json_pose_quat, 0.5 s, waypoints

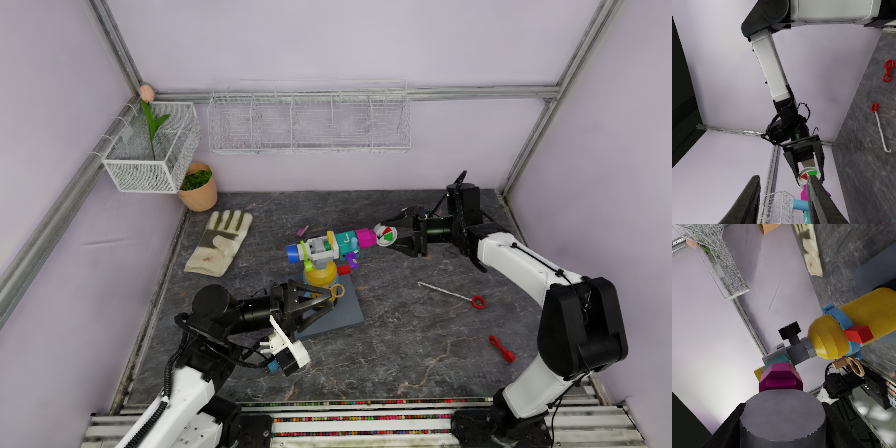R 363 -64 261, 9 98 -20, -41 -15 -90, 53. L 164 80 327, 15 -98 9, -9 -10 -99, 32. Camera -110 67 878, 63 -2 -77, -2 -100 0
{"right": {"position": [0.363, -0.064, 0.261], "rotation": [0.624, -0.751, 0.191, 0.102], "gripper": 0.053}, "left": {"position": [0.164, 0.080, 0.327], "rotation": [0.017, -0.084, 0.669, -0.738], "gripper": 0.032}}

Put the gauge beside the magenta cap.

{"right": {"position": [0.362, -0.066, 0.262], "rotation": [0.624, -0.751, 0.191, 0.103], "gripper": 0.076}, "left": {"position": [0.198, 0.112, 0.324], "rotation": [-0.065, -0.282, 0.651, -0.701]}}
